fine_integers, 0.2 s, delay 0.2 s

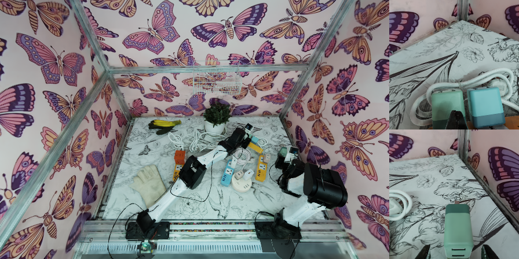R 363 -438 70, 91 -28 -31, -30 -96 0, 49. L 500 -251 78, 62 -69 -38, -74 -67 0, 0. Camera -122 71 898, 64 1 -77, 0 -100 -1
36332,-43793,7014,23824,-3604,17301,4937,49973,-25119,7831,20929,-9367,14042,0

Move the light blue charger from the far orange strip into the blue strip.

37253,-40574,11624,24438,-2881,18717,4952,49835,-24719,3601,21395,-9544,13516,0
